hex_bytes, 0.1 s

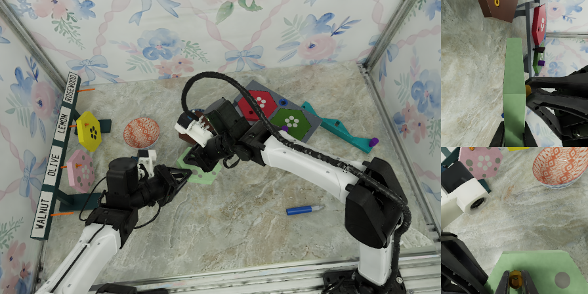R -100 687 327, -75 66 4, 39 40 83, 12. L -106 698 286, 70 45 56, 36 -89 27, 15. Camera 853, -2 88 47, 100 2 0

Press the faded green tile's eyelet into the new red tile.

8138017E2800800800FFF8037F37FC7FB8057F7FFF
